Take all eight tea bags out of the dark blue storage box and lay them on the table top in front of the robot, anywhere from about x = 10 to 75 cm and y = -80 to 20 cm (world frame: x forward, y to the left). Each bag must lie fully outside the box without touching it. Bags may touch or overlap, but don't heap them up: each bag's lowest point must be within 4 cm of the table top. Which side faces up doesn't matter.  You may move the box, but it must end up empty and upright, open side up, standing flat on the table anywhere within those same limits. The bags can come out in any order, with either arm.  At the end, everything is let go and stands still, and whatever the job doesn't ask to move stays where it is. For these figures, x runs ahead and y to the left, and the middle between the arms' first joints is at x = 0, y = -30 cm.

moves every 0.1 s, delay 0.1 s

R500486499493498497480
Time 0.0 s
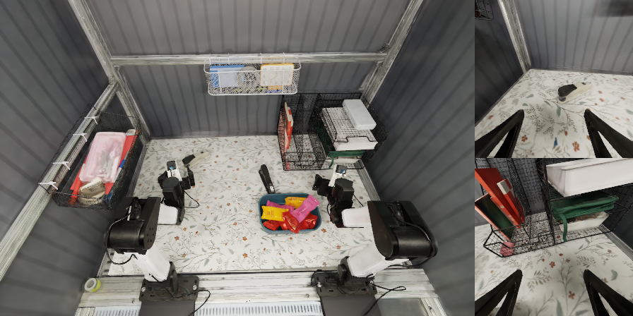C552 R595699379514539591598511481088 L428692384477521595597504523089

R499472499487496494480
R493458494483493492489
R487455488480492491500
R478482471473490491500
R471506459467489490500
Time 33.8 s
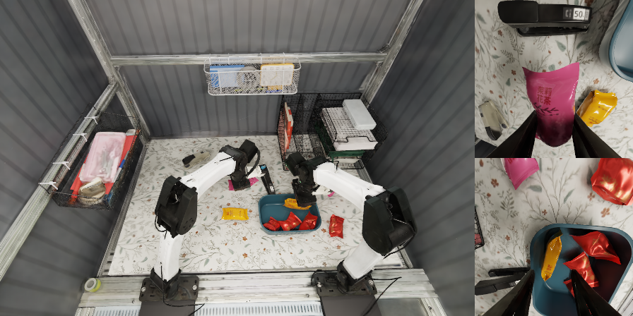C552 R561700351512599511512509401052 L498698369506597523529520407045

R501494497
R501494497
R501494497
R501494497
R501495498
R501496499
R501498500
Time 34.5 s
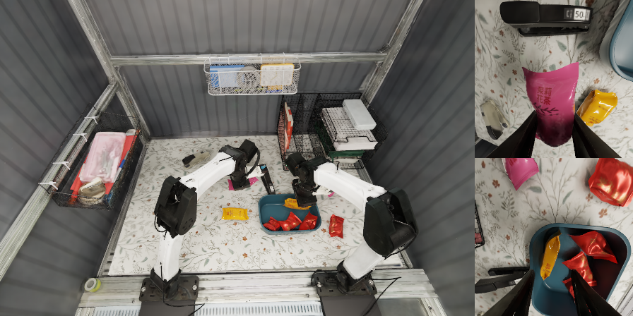C552 R561699350512599511512509401052 L498698369506597523529520407045

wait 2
R497504500
R494509500500502500500
R493515500
R494520502500504500500
R496524503500504500500
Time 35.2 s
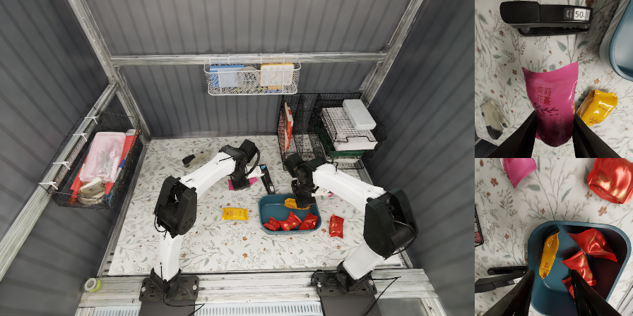C552 R560700349513599511512510401052 L498698369506597523529520407045

R497526504500504500500
R497527504500503500500 L500512500
R497527504500503500500 L501523500
R497526505 L500536500
R497526504 L502541502
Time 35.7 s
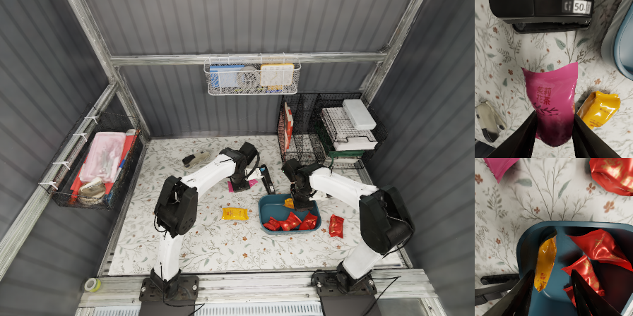C552 R560707349513599511507510401052 L498702368505597522529519406044

R497521504 L503534505
R498522503 L504534507
R498523503 L505538507
R499526503 L503540505
R499527503 L502538503
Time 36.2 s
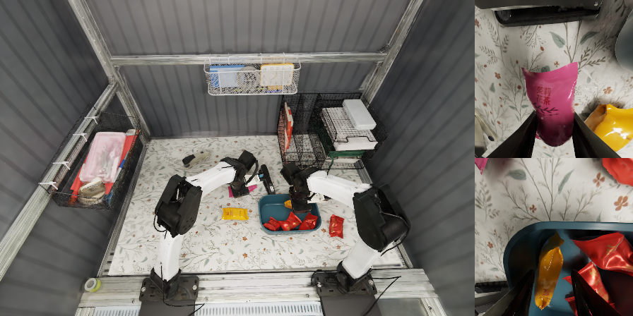C552 R560713349513599511507510401052 L498714368507597523530521407044

R499521503499500500460 L502526503499500500519
R498514503500500500460 L503516503500500500519
R499510503500500500467 L502511502499500500517
R499510502499500500478 L501511500
R499510501499500499478 L500512499
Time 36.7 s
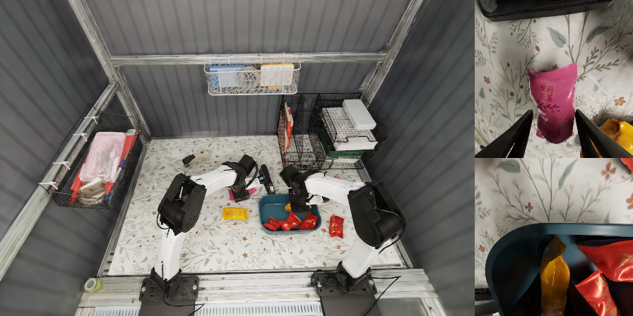C552 R560716350513598512507511401022 L498718369507597525530521407062

R499509501499500499478 L500512499
R500500501 L500512498
R500490501 L500512499
R500471501498499500490 L500493498
R501453502499498500490 L501474498
R513443505500495501490 L512455492495498498510
R528443505499493500490 L523441487492496494510
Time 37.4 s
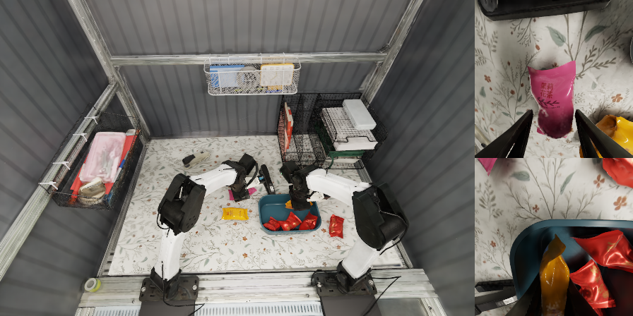C552 R559708351513598512507511401022 L498715369506597523530520407064

R540463503497492499490 L533451477491495492505
R544481503496492499490 L539467467489495492500
R541493503495490499490 L540484458486495494500
R527497503496490500490 L529493466488495496500
R525500504497490501490 L530497472489494495500
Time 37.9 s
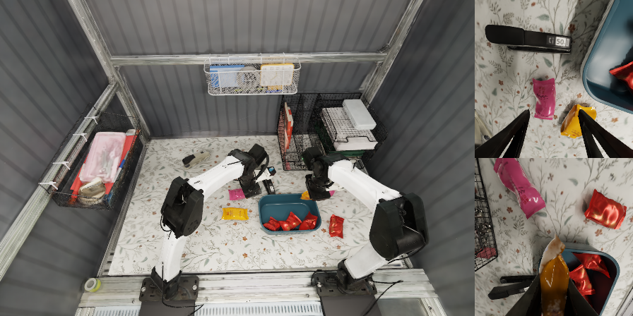C552 R575695353514598512511511401022 L510699363514597518536512407071

R527501506499490502490 L533504473489494496500
R533501508500490503490 L539506471488494495500
R527501508500492503490 L535508476490495496500
R525501511501491503490 L535510473489495496500
R527502512502490502490 L536510473488494496500
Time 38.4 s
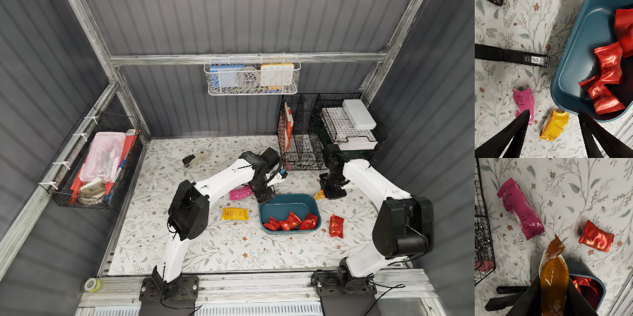C552 R589695354514599510517507402022 L522697353519598510542501409071

R532503514502490502490 L541508472488494495500
R527503513502491502490 L535508475489495497500
R525504513502491502490 L535509473489496497500
R525505515501490503490 L533509474489495497500
R526505516501491503490 L533509475489495497500
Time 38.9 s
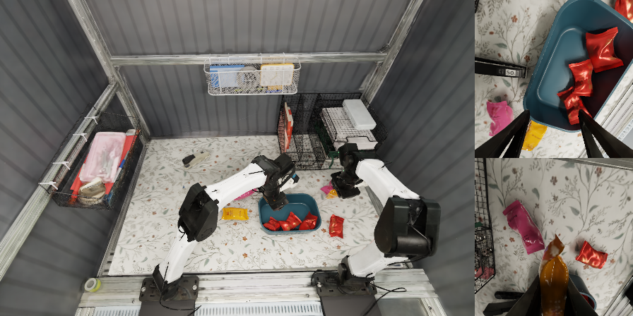C552 R600695355513599511523508403022 L534697346524597504546492412071

R525505516501492502490 L531509475490496498500
R515503517502493502490 L523509480491497499500
R512502517503493502490 L518510483492497500500
R511502516503494502490 L516510485492497500500
R512503515503495502490 L516510486493498500500
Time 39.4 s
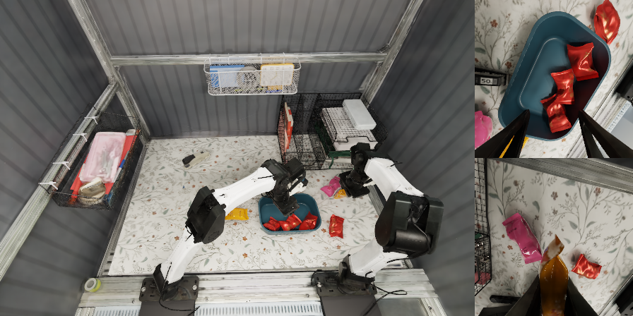C552 R608696356512599510528506404022 L542697340528596498550484415071

R511502515503496502490 L516510486494499500500
R509502516503496502490 L514510486494500500500
R509502516503497502490 L514510487494500500500
R509502515503497502490 L513510488494499500500
R509503514503497502490 L513510488494499500500
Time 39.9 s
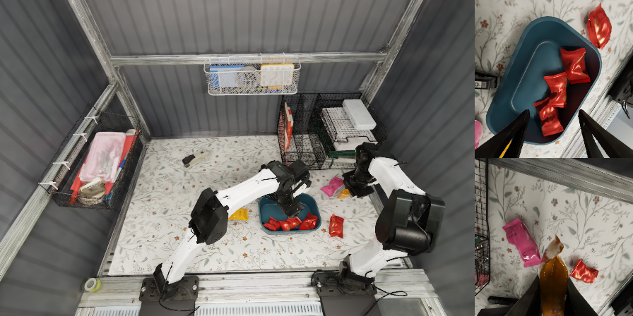C552 R612696357511599510530506405022 L546697338530595496551481416071

R507502514503497502490 L511510488495500501500
R505502514503498502490 L509510490496501501500
R503502514503498502490 L507510491496501501500
R503502513503498502490 L506510492496501501500
R503502513503499502490 L505510493496501501500
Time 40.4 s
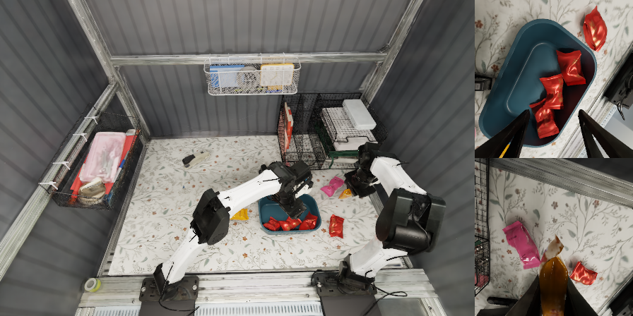C552 R613696357511599510531506405022 L548697337530595495552479417071

R503502513503499502490 L505511493496501502500
R502502513503499502490 L505511493497501502500
R503502513503499502490 L505511493497501502500
R502502513503499502490 L505511493497501501500
R502502513503499502490 L505511493497501501500
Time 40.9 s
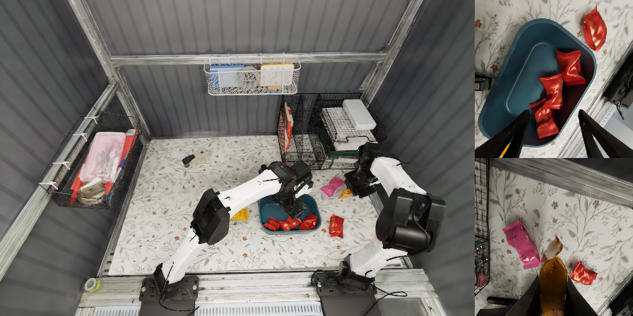C552 R613696357511599510532506405022 L548697337530595495552479417071

R503502513503499502490 L505511493497501502500
R503502513503499502490 L504511492496501502500
R502502513503499502490 L504511492496501502500
R503502513503499502490 L505511493497501502500
R503502513503499502490 L505511493497501502500
R502502513503499502490 L505511493497501501500
R502502513503499502490 L505511493497501501500
R503502513503499502490 L505511493497501502500
R503502513503499502490 L504511492496501502500
R503502513503499502490 L504511492496501502500
R503502513503499502490 L505511493497501502500
R503502513503499502490 L505511493497501501500
R502502511503499502490 L505511493497501501500
R500501507 L505511493497501502500
R500500504 L504511492496501502500
R500500502 L504511492496501502500
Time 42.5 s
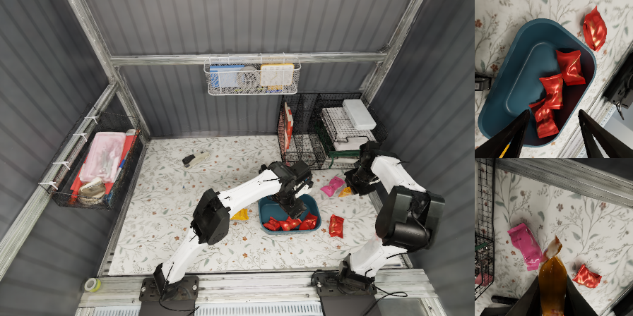C552 R614697360509599512532509406022 L548697337530595495552479417071

L505511493497501502500
L505511493497501502500
L505511493497501501500
L507515491497501503494
L508520489496501504494
L508526488496502505500
L507529489496502506500
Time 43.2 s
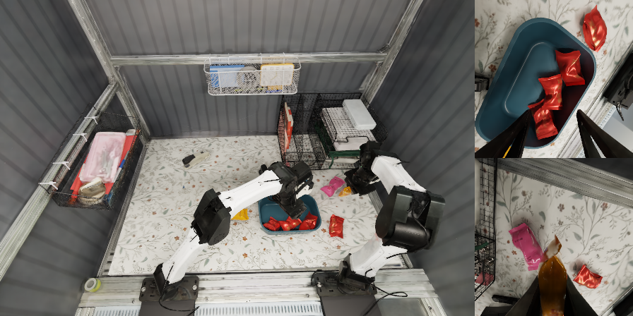C552 R614697360509599513532509406021 L549699336529595494552478417066

L505529491497501506500
L504528494497501506500
L504527495498501505500
L504528496498501505500
R500511500 L503528495498501504500
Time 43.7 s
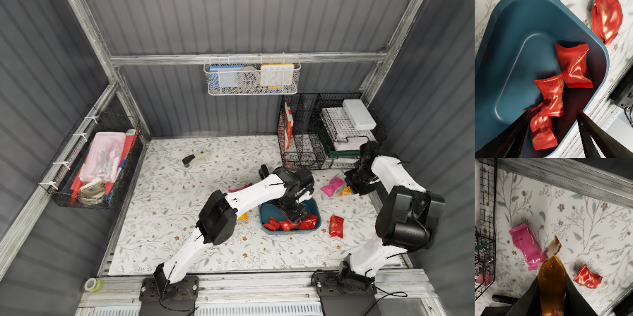C552 R614697360509599513532509406021 L549706334525597491553479418066

R500521500 L503529495498501504500
R499536499 L503531494499501503500
R499547496 L502533494498501503500
R499538497 L502530494498501503500
R500533501 L503526495
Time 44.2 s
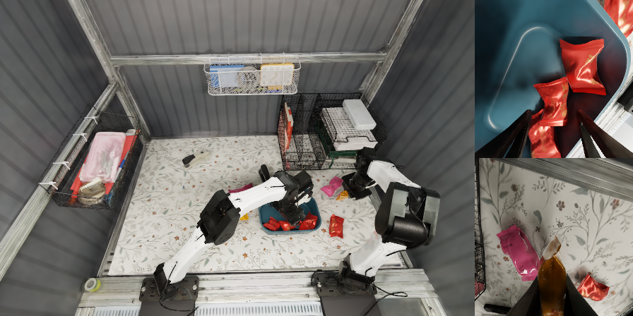C552 R614707359508599512532508406021 L548711334524597491553480418066

R500530503 L504528495
R500529501 L502532494498501503500
R499527498 L501533494498501503500
R499516499500500500534 L501529494498501503460
R499509499500500500534 L501524494498501503460
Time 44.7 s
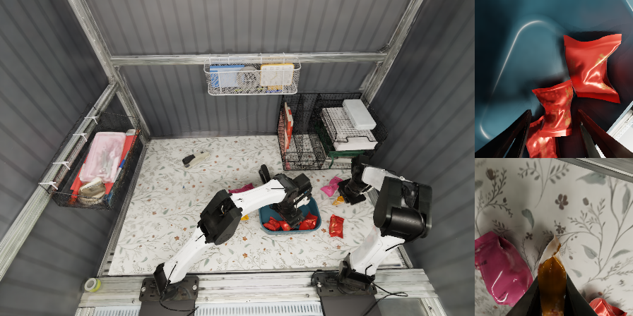C552 R614717361509599513532509406024 L549715334524597491553480418057

R498508496499500500527 L502519494498501503460
R498507494 L501518494498501503473
R497506493 L500519493498501504484
R497506492 L499519492498501505500
R497506492 L498519492498501505500
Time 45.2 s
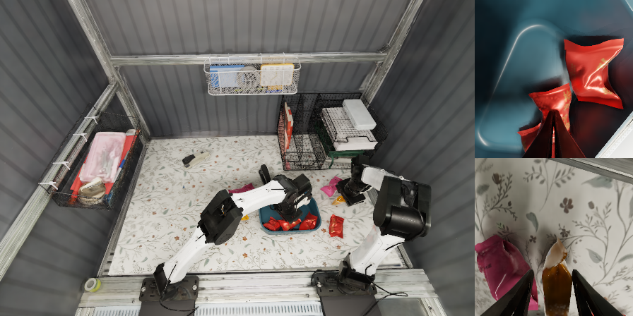C552 R615717362509598515532511406054 L550716335526596492552480417000

R497506492 L498519492498501505500
R497506492 L499509492497501504500
R497506492 L499499493497501504500
R497489492 L498480492497501504500
R497472492 L499463493498501504500
R489453489497495498500 L486456489498501504500
R481436488497490495500 L472457483497501505500
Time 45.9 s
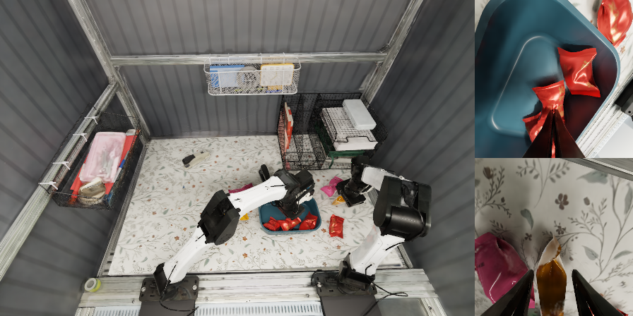C552 R614716360508599511532508406054 L551706336527596493552480417000

R472443482497487494500 L456474477495501507500
R465459474495486493500 L452477478497501504500
R465477466492487493500 L454481482
R466488464490489493500 L458487488
R467493463491490493500 L462493491502501498500
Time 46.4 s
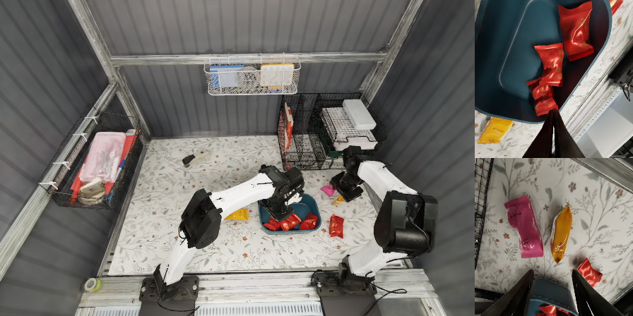C552 R601700356512599511549504413054 L534697328520597489554480418000

R468494465492491493500 L464498490501502498500
R469494466493491493500 L465499490502502497500
R469493467494491493500 L465498490502502497500
R470493467494492493500 L464497490502502497500
R471494468494493493500 L466496491502503497500
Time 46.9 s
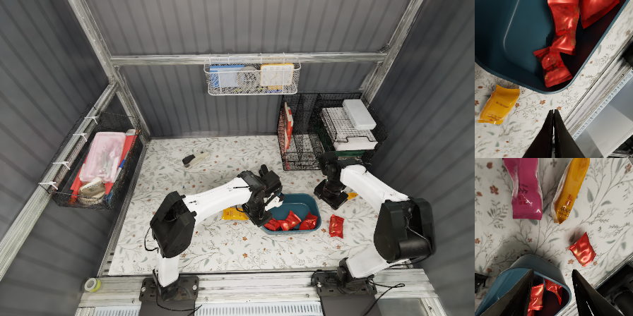C552 R583700345516599503565491425054 L514698323520598490555480419000

R475494470495494493500 L469497492501503497500
R481494473496495494500 L474498492501503498500
R487494476496497494500 L479499492500503498500
R494494481497499495500 L487499493500503498500
R496494483497499495500 L489499494499503498500
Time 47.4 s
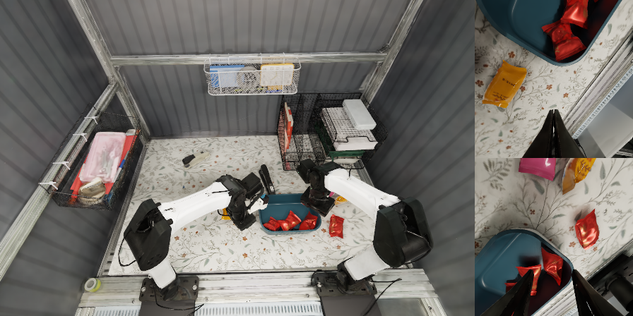C552 R573700339520598500572485433054 L503697321521597491555481418000

R497495486498499495500 L491499495499503498500
R496495487498499495500 L491499495
R497495489498499496500 L492499494
R498495490498499496500 L493499494
R498495491498499496500 L493499494
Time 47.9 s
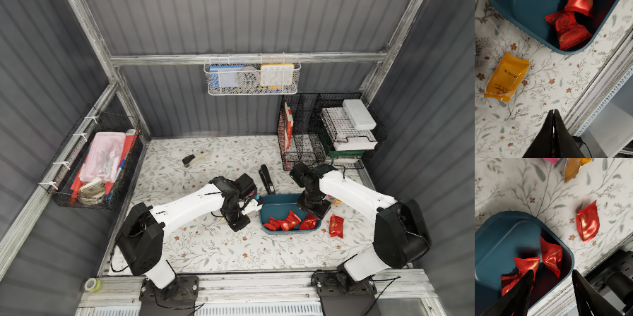C552 R569699335521598498575482436054 L498697320521597491554481418000

R496495491498499496500 L493499494
R497495492499500496500 L495498495
R500495494499500497500 L498498495
R502494496500501497500 L500498496
R503494497500501497500 L501499496
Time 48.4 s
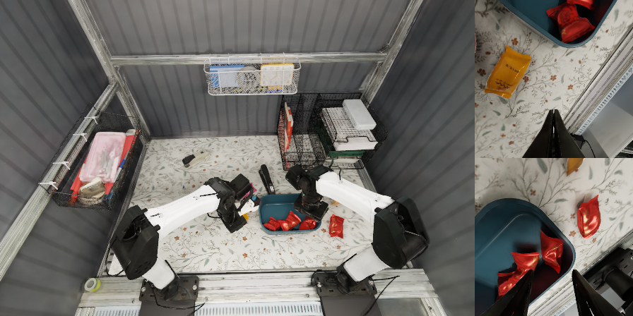C552 R567700333522597497576481438054 L495697320521597492553481418000

R503494497500501497500 L501499496
R503494497500501497500 L501499496
R503494497 L501499496
R503495497 L501499496
R503495497 L500499496
